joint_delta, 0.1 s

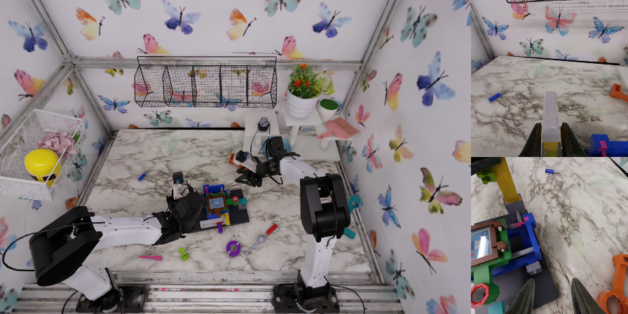R joints 11 111 77 -30 -49 -57, 398 -97 130, 14 81 -58, 99 -17 0, 37. L joints -53 93 41 20 -62 -28, 333 108 164, 95 22 -24, 22 -98 -2, 23. Camera -125 -75 881, 63 -1 -77, 0 -100 1

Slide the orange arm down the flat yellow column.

R498500496513505510501 L496495502491498494501
